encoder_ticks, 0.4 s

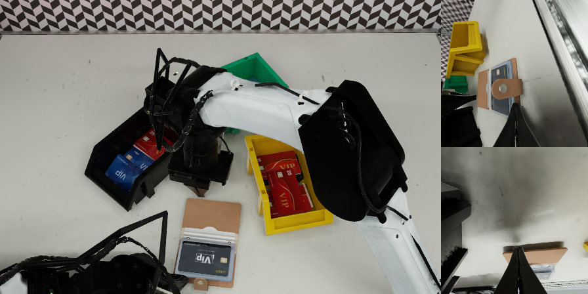R joints 49 131 108 -68 -5 64, 271 34 25, -9 2 -100, -25 -97 0, 0. L joints -76 64 4 20 -14 47, 107 66 15, 42 -65 -64, -74 16 -65, 0. Camera -122 -3 715, 58 0 -81, 0 -100 0
2601,3543,3275,1275,1991,2774,0,1187,2775,2090,2275,1887,2584,0

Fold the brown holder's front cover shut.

2596,3547,3254,1294,1991,2770,0,1189,2776,2095,2255,1889,2586,0
